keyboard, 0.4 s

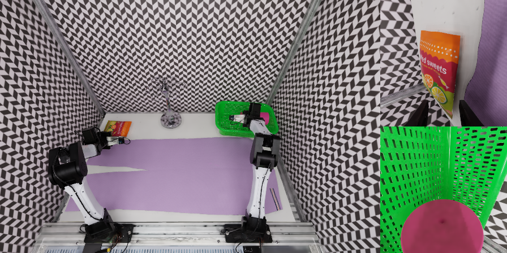R 363 815 754, 10 66 74, 4 -75 66, 9. L -486 831 619, 4 56 83, -2 83 -56, 37. Camera 881, 0 77 64, 100 0 0

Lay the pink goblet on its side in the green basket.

R> a1 s1 x9 L> x1
